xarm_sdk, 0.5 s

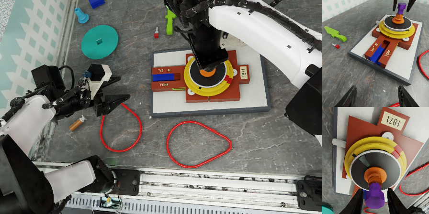R 313 17 135, 0 2 -100, -93 -36 -1, 37. L 254 259 110, 47 -74 -47, -85 -53 -2, 58. Camera -1 3 712, 31 21 -93, 7 -98 -20
right.set_servo_cartesian([312.9, 16.9, 135.0, -179.5, 0.8, -68.9])
right.set_gripper_position(337)
left.set_servo_cartesian([254.2, 259.1, 109.5, -177.6, -61.8, -60.4])
left.set_gripper_position(533)

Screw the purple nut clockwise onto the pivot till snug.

right.set_servo_cartesian([312.7, 16.8, 134.7, -179.3, 0.2, -48.6])
right.set_gripper_position(341)
left.set_servo_cartesian([254.3, 259.0, 109.6, -177.5, -62.0, -60.5])
left.set_gripper_position(536)
